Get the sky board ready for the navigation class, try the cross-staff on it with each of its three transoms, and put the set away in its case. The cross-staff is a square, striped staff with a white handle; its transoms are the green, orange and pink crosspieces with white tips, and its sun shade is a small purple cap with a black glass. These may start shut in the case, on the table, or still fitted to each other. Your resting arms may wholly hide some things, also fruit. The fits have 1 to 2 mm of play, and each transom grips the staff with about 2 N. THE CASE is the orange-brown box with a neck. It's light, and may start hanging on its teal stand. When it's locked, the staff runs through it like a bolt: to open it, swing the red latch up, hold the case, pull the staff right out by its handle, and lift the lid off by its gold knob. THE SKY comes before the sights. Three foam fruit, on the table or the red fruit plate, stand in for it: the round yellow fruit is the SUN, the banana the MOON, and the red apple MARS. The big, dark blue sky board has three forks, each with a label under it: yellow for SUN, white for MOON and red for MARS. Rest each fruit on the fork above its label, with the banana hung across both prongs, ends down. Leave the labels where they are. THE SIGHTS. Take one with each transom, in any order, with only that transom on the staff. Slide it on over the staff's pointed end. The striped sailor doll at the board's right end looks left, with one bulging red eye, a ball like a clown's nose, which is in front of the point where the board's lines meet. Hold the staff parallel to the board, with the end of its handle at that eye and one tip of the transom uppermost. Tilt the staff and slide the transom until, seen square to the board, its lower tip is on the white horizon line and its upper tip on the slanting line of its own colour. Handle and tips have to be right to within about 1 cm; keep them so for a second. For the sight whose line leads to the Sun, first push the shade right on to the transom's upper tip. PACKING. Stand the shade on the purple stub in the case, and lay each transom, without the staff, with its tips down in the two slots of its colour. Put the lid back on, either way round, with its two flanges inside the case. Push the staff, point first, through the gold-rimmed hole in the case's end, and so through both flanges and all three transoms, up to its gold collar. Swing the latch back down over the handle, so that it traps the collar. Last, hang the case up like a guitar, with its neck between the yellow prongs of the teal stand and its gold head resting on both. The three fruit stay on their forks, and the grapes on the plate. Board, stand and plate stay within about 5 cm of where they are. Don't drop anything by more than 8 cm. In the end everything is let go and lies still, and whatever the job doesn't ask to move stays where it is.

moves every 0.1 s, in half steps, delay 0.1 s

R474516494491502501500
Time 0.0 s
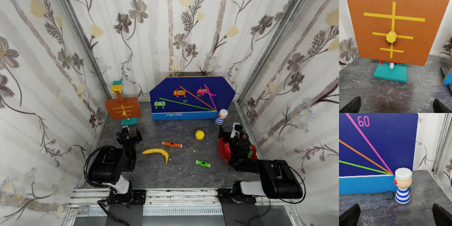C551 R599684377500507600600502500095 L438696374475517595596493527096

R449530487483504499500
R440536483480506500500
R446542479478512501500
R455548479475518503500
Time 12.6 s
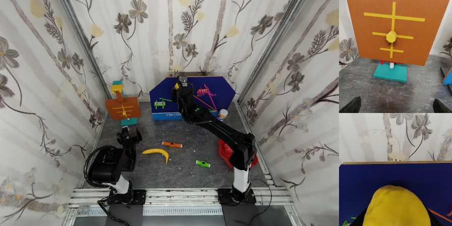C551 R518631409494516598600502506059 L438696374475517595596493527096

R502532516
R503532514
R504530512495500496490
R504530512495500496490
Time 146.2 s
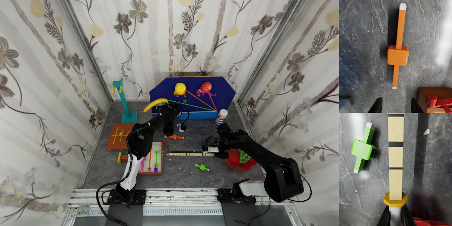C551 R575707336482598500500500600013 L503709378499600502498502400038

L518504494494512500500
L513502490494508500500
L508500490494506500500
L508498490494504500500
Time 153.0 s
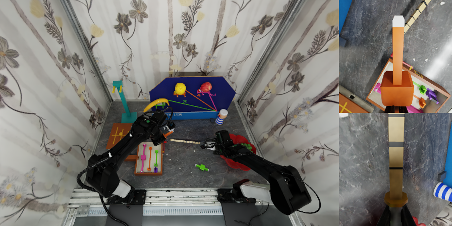C551 R578711358494582558509443582013 L489682351518595524554511416007

R495458548532508502490 L501478539535446467494
R495464539524506504490 L505482545537446468494
R496470531519506501490 L508490553537444468494
R495474526516504503490 L514490560540446467494
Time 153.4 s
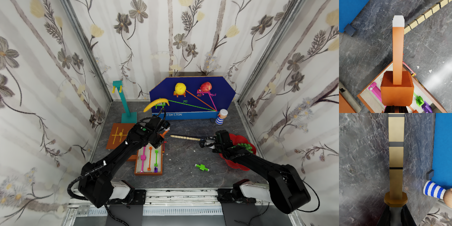C551 R577709362495576565510436576013 L487686351518592536574511433007

R497478523514504502490 L523504570541446465494
R497482518512504503490 L528512579543448466494
R497488512507502503490 L533516587542452468494
R498494506 L537520593538458471494
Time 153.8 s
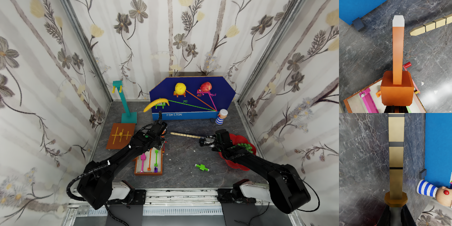C551 R577706365496571570512431571014 L488696357515586549589509456007

L536518591537464474494
L530496573533474477494
L529486566533478479494
L526480563533480479494
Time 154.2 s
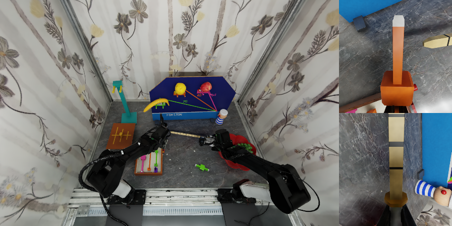C551 R577706365495571570512430571014 L491705364513582556595507468007

L525488560529482482494
L520494552526484485494
L517500542521488487493
L514506530515490491493
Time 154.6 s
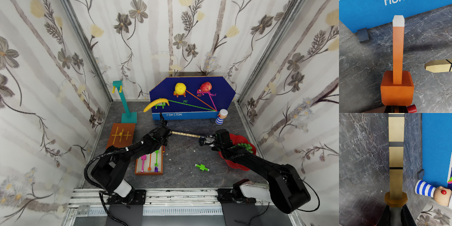C551 R577706365495571570512430571014 L494705370513576563597504474007

L509512521509490493494
L506510518509490495494
L505504515509492495493
L504504517509492495493
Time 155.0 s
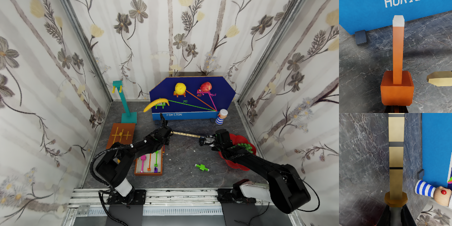C551 R577706365495571570512430571014 L495709372513575565597503478007

L506494518511494494493
L507480520514494493493
L509472521516494492493
L509470521516496492494
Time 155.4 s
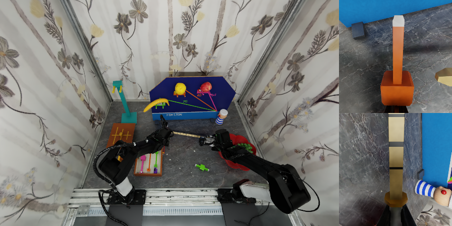C551 R577706365495571570512430571014 L495712372511577563598503479007

L509470521516496492494
L507470520516496494494
L507472520516496494494
L505474515513496495494
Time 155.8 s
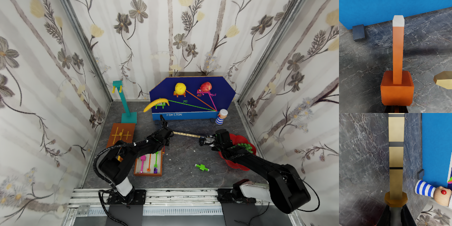C551 R577706365495571570512430571014 L495712373512575565598502480007

L504480510508498497494
L502486505
L501488503
L501490503
